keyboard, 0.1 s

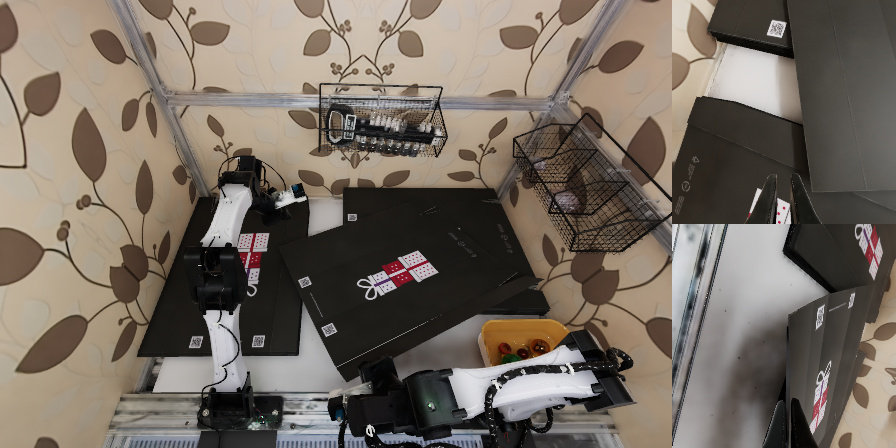R 71 720 188, -32 74 59, -30 -67 68, 2. L -145 703 619, 47 82 32, 31 19 -93, 9. Camera 885, 1 77 64, 100 -1 0

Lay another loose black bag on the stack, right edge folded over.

R> a1 s5 q3 x2 L> x1
